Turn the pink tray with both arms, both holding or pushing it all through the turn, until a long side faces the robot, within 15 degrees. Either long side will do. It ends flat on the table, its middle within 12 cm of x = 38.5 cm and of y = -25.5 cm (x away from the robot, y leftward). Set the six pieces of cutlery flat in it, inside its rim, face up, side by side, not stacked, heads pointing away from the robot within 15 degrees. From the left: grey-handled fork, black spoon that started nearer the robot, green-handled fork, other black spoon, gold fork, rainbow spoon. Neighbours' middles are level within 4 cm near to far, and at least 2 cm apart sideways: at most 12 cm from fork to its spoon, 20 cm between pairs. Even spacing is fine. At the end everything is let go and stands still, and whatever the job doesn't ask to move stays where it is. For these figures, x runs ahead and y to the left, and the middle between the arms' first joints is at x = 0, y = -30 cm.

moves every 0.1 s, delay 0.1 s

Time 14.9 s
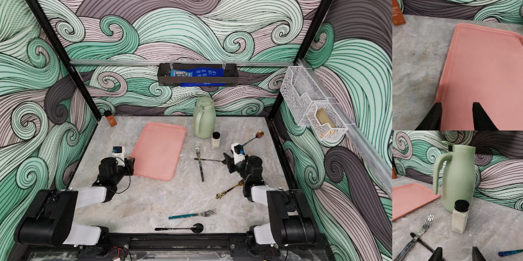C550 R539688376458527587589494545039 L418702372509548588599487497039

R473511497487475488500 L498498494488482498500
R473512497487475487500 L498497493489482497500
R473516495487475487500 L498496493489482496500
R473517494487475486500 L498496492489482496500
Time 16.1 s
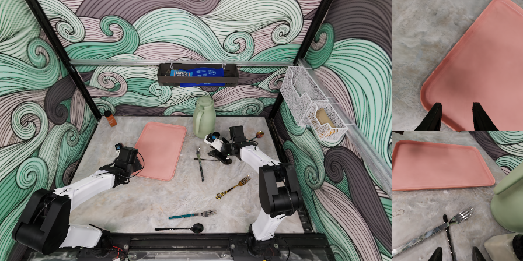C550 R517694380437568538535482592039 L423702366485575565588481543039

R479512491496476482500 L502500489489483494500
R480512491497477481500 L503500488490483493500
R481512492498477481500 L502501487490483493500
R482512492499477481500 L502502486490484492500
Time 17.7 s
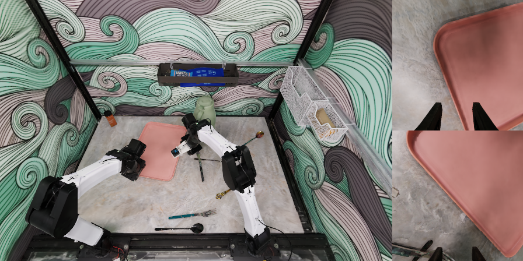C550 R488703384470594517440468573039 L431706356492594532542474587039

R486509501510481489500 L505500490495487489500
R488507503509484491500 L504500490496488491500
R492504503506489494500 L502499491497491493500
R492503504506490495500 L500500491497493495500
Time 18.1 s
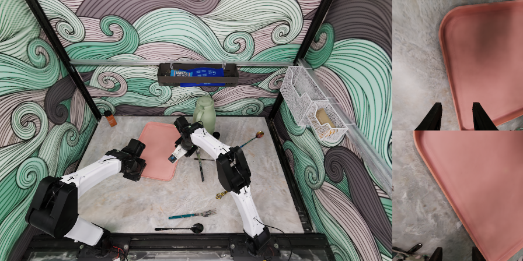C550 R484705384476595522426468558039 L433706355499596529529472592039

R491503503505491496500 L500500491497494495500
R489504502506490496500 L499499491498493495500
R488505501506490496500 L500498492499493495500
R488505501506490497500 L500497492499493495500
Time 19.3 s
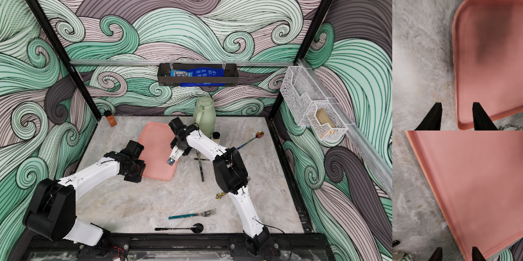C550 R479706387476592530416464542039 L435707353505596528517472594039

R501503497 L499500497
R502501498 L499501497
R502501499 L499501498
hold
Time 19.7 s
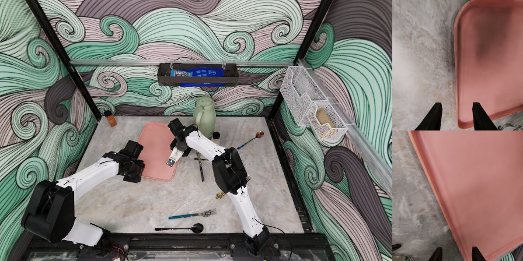C550 R479707386477593528416466542039 L434706352505596528516472595039

hold
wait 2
R500510503 L500511504
R500519504 L500519506
R500522505 L501522507
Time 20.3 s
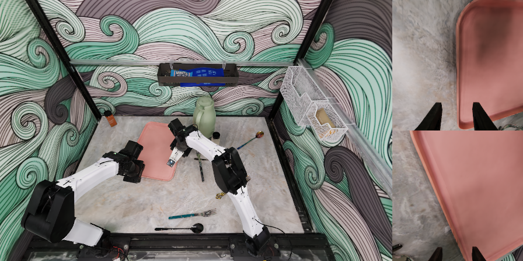C550 R479708386477593528415467542039 L434707352504596527516472595039

R498522507 L502523508
R496516509 L503519509
R495510509503501502500 L502516509
R496508508503501502500 L502514508
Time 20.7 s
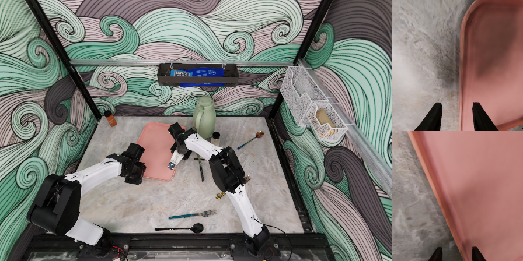C550 R479715386478594526415469542039 L434713352504596526515474595039

R496507507 L502513507
R497507507 L502513506
R498508507 L502514505
R498509507 L501514505
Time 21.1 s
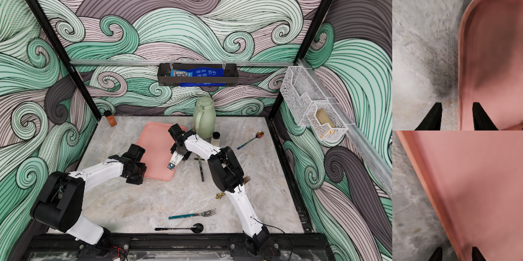C550 R478718387478594527415468542039 L434716354504596527515473595039

R498509507 L501513505
R499508506 L501510504
R500508505 L501508503
R500508504 L502506503
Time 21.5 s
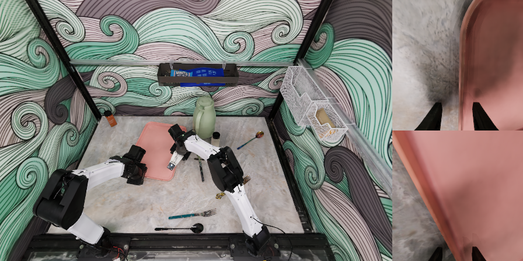C550 R478718388477593528415467541039 L434718354504596527515473595039

R501508503 L501506503
R501508503 L501506503
R501508502 L501506503
R501508501 L502506503
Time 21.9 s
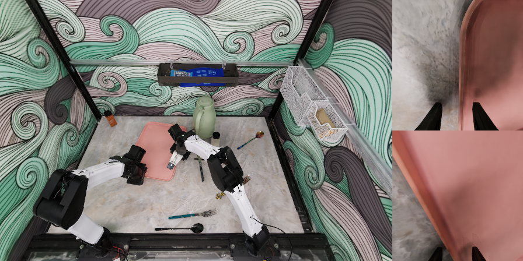C550 R477718388476593529416465541039 L434718354504596527515473595039

R502508499 L501507503
R502508498 L501506503
R502508498 L501506503
R503508497 L501506503
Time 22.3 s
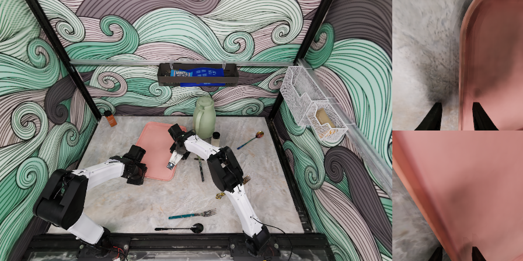C550 R477718389476592530416465541039 L434718354504596527515473595039

R503508497 L502506503
R503508497498500498494 L501506503500501500494
R502508497498500498494 L501506503500501500494
R502508497498500499488 L501506502500501500488
R502507497497500499488 L501506502500501500488
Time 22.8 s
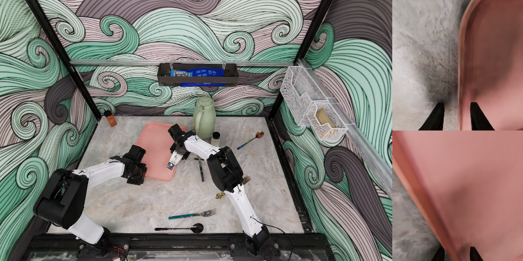C550 R477718389476592530416465541032 L434718355505596527515472595032

R502507497497500499488 L501505501500501500488
R501505496497500499488 L500504500499501501488
R500505496497500499489 L500504499499501501489
R500504497498500500491 L500503499499501501492
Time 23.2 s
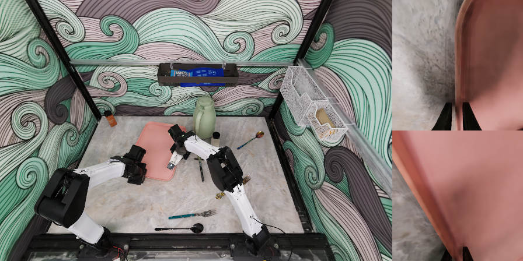C550 R477719389477593530415466541013 L434719355505596528515472595013

R500503498498500500493 L499501498499501501494
R500503498498500501494 L499500497499501501495
R499503497498501501495 L499500497499500501495
R499503497498502501495 L499500496499499500495
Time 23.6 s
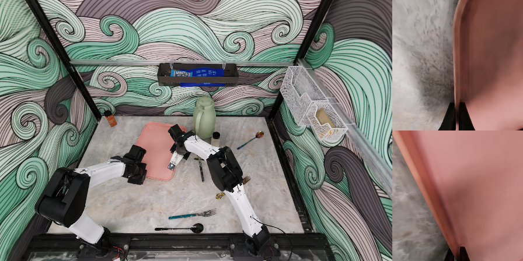C550 R478719389478593530414467539009 L434719356505596528516471594006

R499503497497503501504 L499500496499499500495
R500500493497502501500 L498497496498501500504
R500496489497502501500 L497494496498504500500
R498495481497501499500 L491493496498508500500
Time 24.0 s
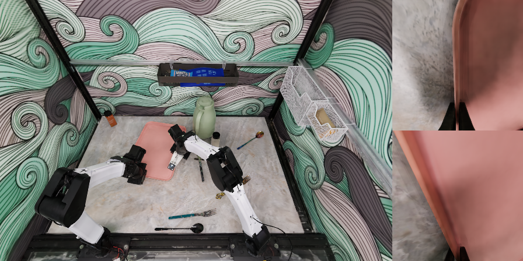C550 R477719389477593530414466538009 L434719356505596528517471594006

R498495475497500498500 L487492495498511499500
R496494465497499496500 L480492494498516499500
R495495456495498494500 L477492493498520499500
R494495451493505495500 L475492493498523498500
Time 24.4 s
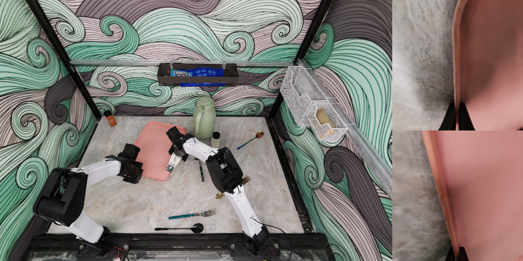C550 R474719386476591532413465535007 L429719357508596527525472593006

R493495449490511497504 L475492495499524498500
R494495449489517498500 L477492497499525498500
R493494448488519499500 L478492500499525498500
R493494449487521500500 L480491504499526498500
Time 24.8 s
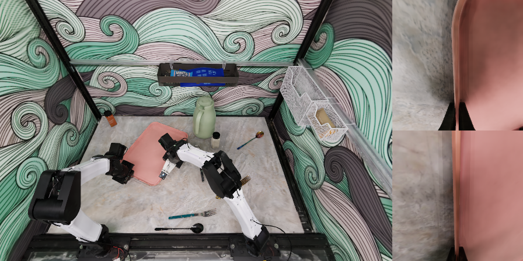C550 R469719377478592533417465543005 L419719356514596524541472587006

R493495449487521500500 L481492506499527498500
R492494450486521501500 L484491507499527497500
R490494450486521502500 L485491507499527497500
R488494451486521502500 L487491508499527497500
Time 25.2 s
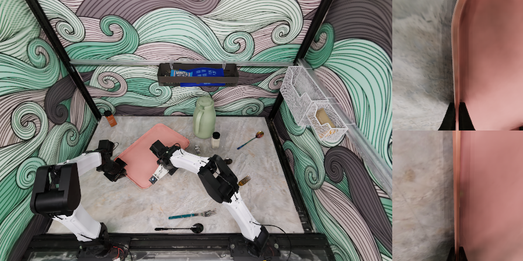C550 R463719368481592533428464559005 L410719358520596518559473577006

R487494452486521503500 L488491509499527497500
R485494454487521503500 L490491510499526497500
R483494457488520504500 L490491512499525497500
R481494460489520504500 L492491513499525497500
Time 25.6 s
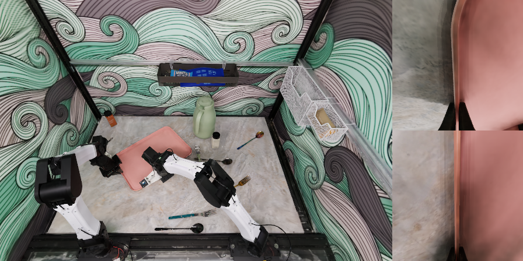C550 R458719359484593532443465574005 L404719362525596511574473561006

R480493461489520505500 L494491513499525497500
R479493462489520506500 L496491513499524498500
R479493463489519507500 L498490513498524498500
R479493464490519508500 L501491514498524498500
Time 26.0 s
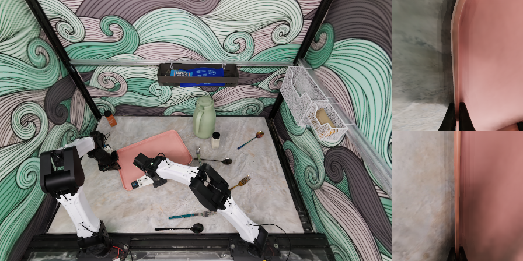C550 R452719353486594532460465584005 L400719367529596504586472544006

R478493465490519508500 L502491515498524498500
R479493466490519508500 L505490514498524498500
R481493468491518508500 L507490513498523499500
R486493472491514507500 L509491508498518500500
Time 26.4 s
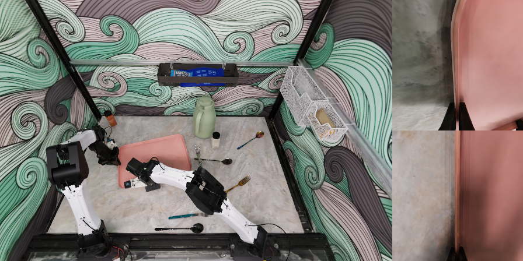C550 R447719349486593533478464591005 L399719373531595497592471525006

R489493474492512506500 L510491505498515500500
R489493476492510506500 L510491504498513500500
R489493478492509506500 L509491504498512501500
R489493479493509506500 L509491505498512501500
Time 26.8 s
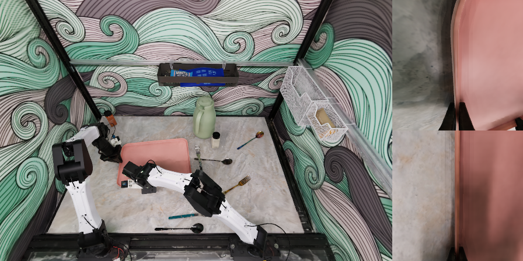C550 R445719346486593534490464593005 L400719376531595492594470513006

R489493480493507506500 L509491503498511501500
R491494482493505505500 L506493499498508501500
R494495484493503505500 L503494495498506501500
R494495485493502504500 L502494494498504501500
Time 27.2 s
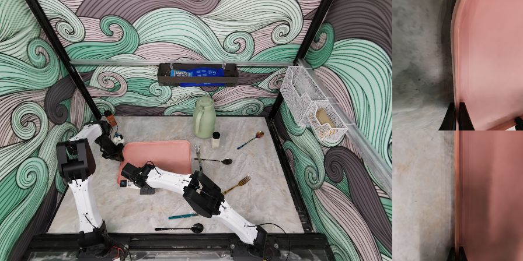C550 R444719345487593535497464593005 L402719378531594490595469507006

R494496485493501504500 L502494494498504501500
R495496485493501504500 L502494494498504501500
R494496485493501504500 L502494495498504501500
R495496485493501504500 L502494494498504501500
R495496485493501503500 L502494494498504501500
R495496485493501504500 L502494495498504501500
R495496486493501504500 L502494495498504501500
R495496487494501504500 L502494495499503501500
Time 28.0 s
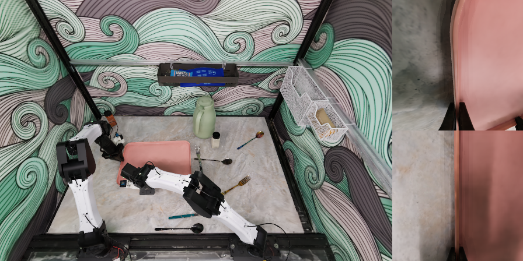C550 R444719345487593535498465594005 L402719378531594490595469505005

R495496487494501503500 L502495495
R496497488494500503500 L501496495
R496497489494500503500 L501496496
R496497491495499503500 L501496497
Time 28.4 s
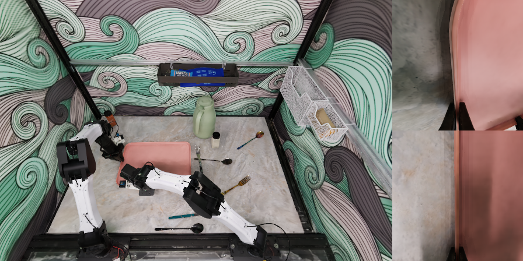C550 R443719344486593534499466594005 L402718377531595488595470504006

R497497492495499502500 L501496498
R497497493496499502500 L501496498
R497497494496499502500 L501496499
R497497494496499502500 L501497499
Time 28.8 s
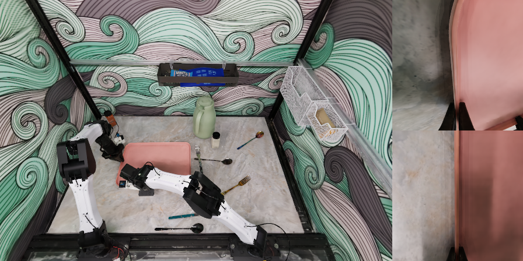C550 R443719343486593533499467594005 L402718377530595488595470503006

R497497494497499502500 L501497499
R497497495497499502500 L501497500
R497497495497499502500 L501497500
R497496495497499502528 L500496500500499500528
R498494494497499502528 L500494500500499500528
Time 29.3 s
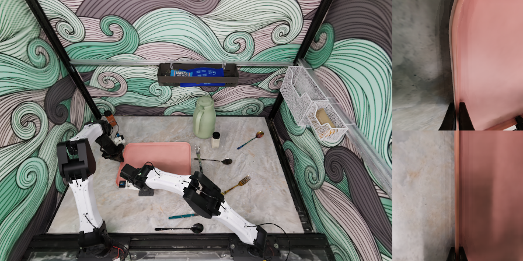C550 R443719342485594531500468595010 L402718376529595486596471503010

R501485495499499501518 L498492505502498499518
R506477494 L494494512504497499500
R510465496502498498500 L492491514505496499500
R512452499504498498500 L491487513506495499500
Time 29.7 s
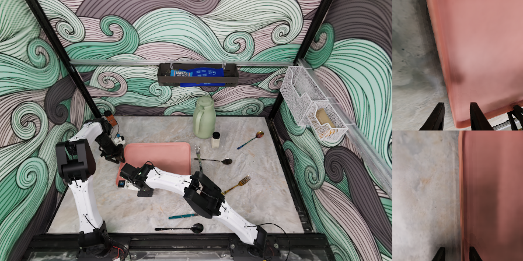C550 R442719339484595525501475597032 L403713372528594481596471500033

R516440507506501500500 L491485509506495499500
R519429514508503503500 L492484507506495499500
R514434517510503504500 L492490510506495500500
R521442526510509506500 L492493509505494500500
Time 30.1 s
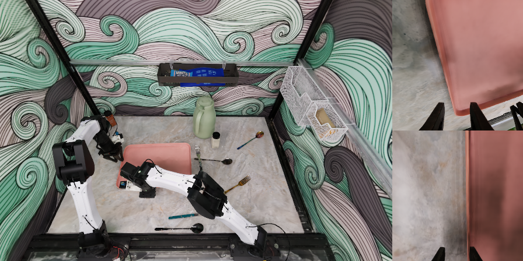C550 R448712335488597520501480598032 L403707371528594481596471499033

R531455534510515506500 L491495508505494499500
R533465536509516505500 L491496509505494499500
R535469540510518506500 L494492505506493499500
R532470541511520508500 L496490502506493499500
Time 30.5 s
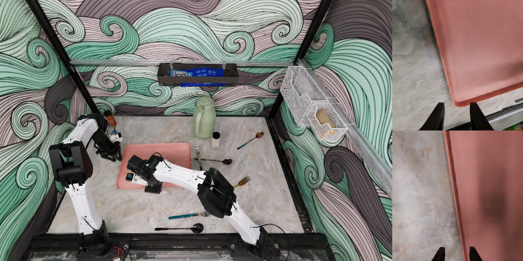C550 R457706338490598519513482597032 L403702369528594482596471498033

R526472536512516508500 L497494503505493499500
R527471539513518509500 L506496504507492500500
R528471542514519509500 L514499504508491500500
R523471539514516508500 L513502507508491500500
